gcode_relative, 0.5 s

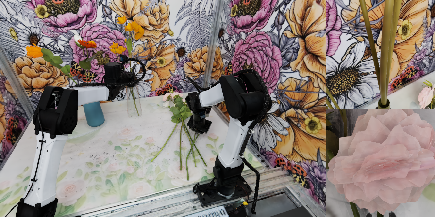R 298 -336 31, 23 -24 -94, -72 -69 1, 17. L 579 -40 265, 86 -50 -10, -50 -87 -1, 4. Camera -284 7 633, 80 -20 -57, -25 -97 0

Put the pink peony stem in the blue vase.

T1 G91 G1 X-0.2 Y-0.4 Z0.0 A0.0 B0.0 C0.0 S16.6
T2 G91 G1 X3.2 Y-0.9 Z-23.6 A2.1 B2.9 C0.1 S0.0
